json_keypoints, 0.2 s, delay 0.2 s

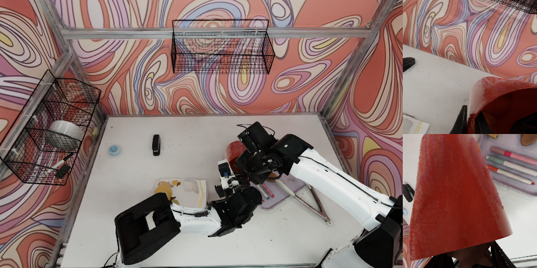R 288 -69 217, 34 23 -91, -59 -71 -40, 50. L 317 -17 193, 99 13 -9, 15 -95 28, 11. Camera -109 71 890, 64 0 -77, -1 -100 -1
{"right": {"points": [247.5, -96.2, 326.1, 308.8, -44.3, 230.4, 268.0, -93.4, 202.9]}, "left": {"points": [198.2, -32.5, 204.0, 318.9, -31.5, 197.2, 314.3, -2.5, 188.5]}}

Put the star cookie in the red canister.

{"right": {"points": [247.9, -95.6, 321.7, 305.2, -48.2, 223.0, 270.2, -90.4, 200.3]}, "left": {"points": [198.1, -32.4, 203.9, 318.1, -26.3, 195.7, 315.0, -7.1, 190.0]}}
